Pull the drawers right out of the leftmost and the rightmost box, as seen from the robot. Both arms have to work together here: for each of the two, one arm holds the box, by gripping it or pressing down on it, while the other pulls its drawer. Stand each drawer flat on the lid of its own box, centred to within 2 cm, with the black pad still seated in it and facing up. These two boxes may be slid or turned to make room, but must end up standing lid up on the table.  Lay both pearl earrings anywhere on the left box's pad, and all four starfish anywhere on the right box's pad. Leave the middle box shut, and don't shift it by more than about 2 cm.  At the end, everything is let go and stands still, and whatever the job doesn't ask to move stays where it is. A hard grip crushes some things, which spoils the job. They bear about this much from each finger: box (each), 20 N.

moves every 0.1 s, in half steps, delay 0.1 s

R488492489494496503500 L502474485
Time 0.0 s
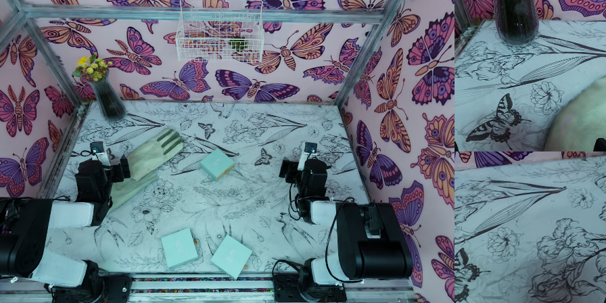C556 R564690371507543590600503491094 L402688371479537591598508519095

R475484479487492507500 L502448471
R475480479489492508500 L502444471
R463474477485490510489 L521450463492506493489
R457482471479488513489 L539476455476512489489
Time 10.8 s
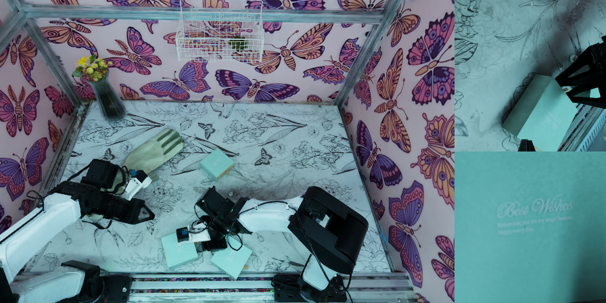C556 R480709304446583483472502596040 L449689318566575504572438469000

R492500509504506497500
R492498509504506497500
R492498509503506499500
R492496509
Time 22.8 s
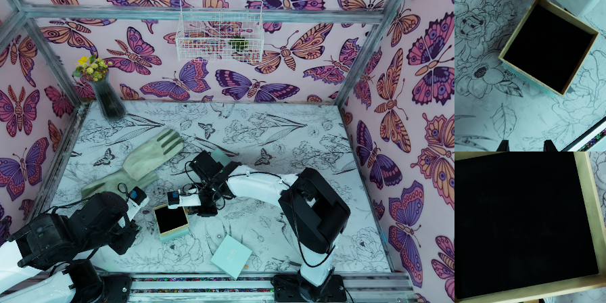C556 R473698325446583486476501597009 L441677307526588540582502443025

R492516498 L506474510507496492500
R494514499 L509474509507496492500
R496508500 L507476508507496492500
L506484506504498493500
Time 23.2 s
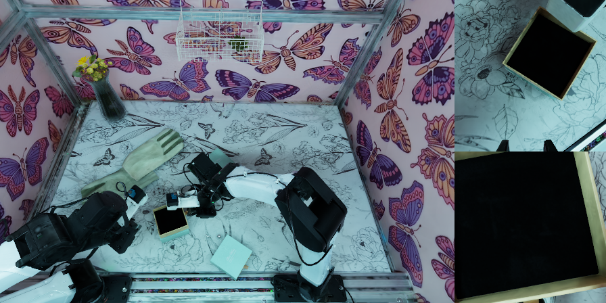C556 R472701325447583486476501597009 L441674308527586542583501444025

L503492504
L503496502
L504496500
L504498500
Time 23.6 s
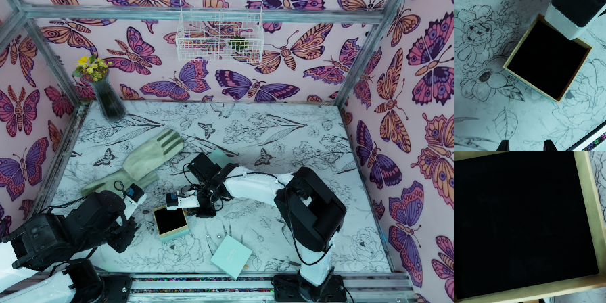C556 R472701325446583486476501597009 L442673308528586543583501444025

L504498500
L504498500
L504500500
hold
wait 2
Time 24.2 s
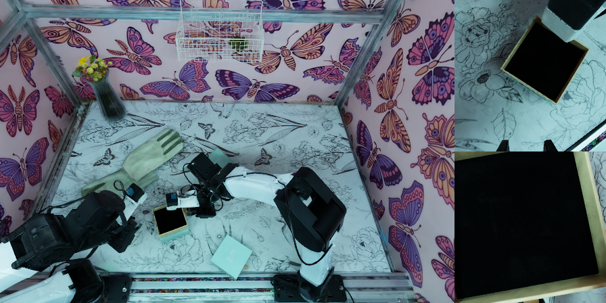C556 R472701325446583486476501597009 L442673308529585543583500444025

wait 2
R503504499
R501508498
R501508498
R501508498
R503506499498500499519
R503506499498500499519
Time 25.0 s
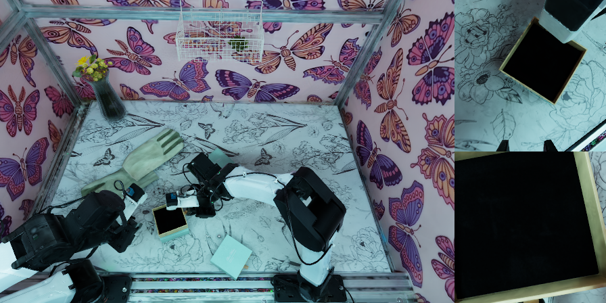C556 R471701325446583486476501597015 L442673308529585543583500444025

R504506497498500499512
R503504499
R503502499
R504504497
R512498502
R522492506
R530482508
R536472506
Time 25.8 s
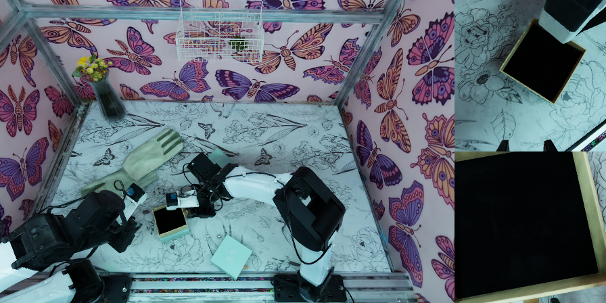C556 R472701326447583486476501597027 L442673308529585543583500444025

R535454503
R532436500500498500500
R538434485499504497500
R545438477498508495500
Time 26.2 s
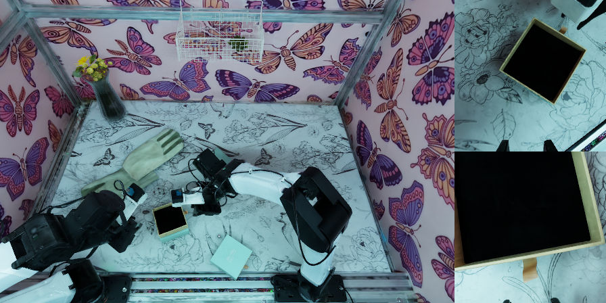C556 R477697326448584486477503597027 L442673308529585543583500444026

R557452463497514489500
R570470452495520481500
R578490443492526477505 L526504510496508500500
R576498442495528476505 L555506520492518498500
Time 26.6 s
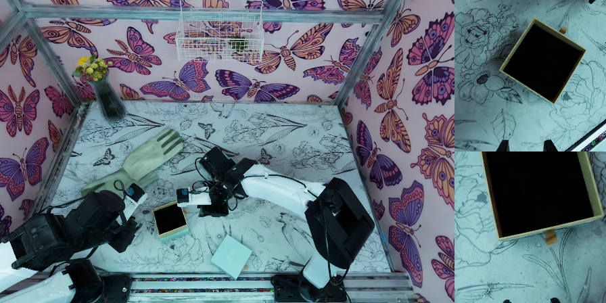C556 R484690321450586489484504599029 L443673309529586543582500443026

R566502443497526480505 L580508529490526494494
R560502451498526483500 L596498533491532488494
R552502460500524484500 L598488534494532483500
R550502464501526487500 L601482533496534479500
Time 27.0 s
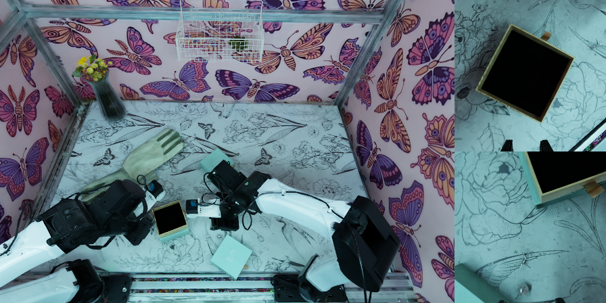C556 R493691312456590492495506600033 L453679313531590530575496434020

R551502462502526488500 L601484532496534479500
R551502462502524488500 L600484531496534479500
R550500464503524490500 L600486531494534478492
R550502464504526493500 L600488531494534478492
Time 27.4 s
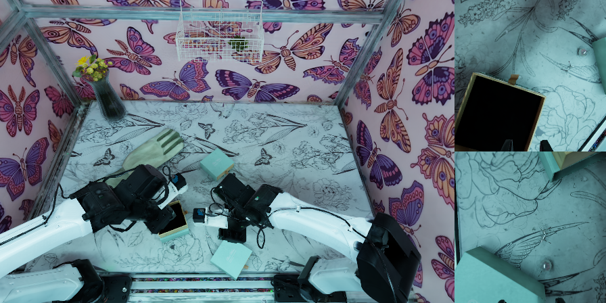C556 R499691306459591497505505600033 L467680318540590520564488424017

R552504465504526493500 L599488528494534478500
R553504463504526493505 L600488526494534478500
R551502467504528493505 L600488526495534476500
R551506467504528493500 L596488524495534476500
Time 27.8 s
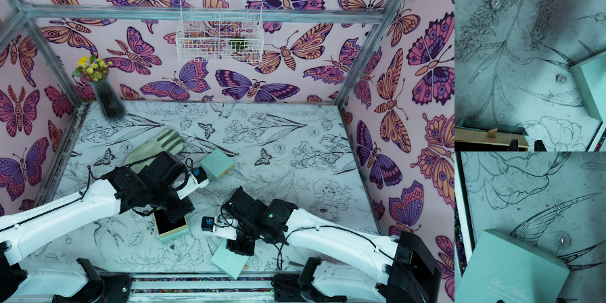C556 R505691299460592503515503599037 L480681323548587509552480417013

R553506468503528495500 L596490524493534475494
R554508469505528496500 L596490524493534475494
R553506470504528497500 L595490523493532475500
R552508469505528498500 L594494521493532475500
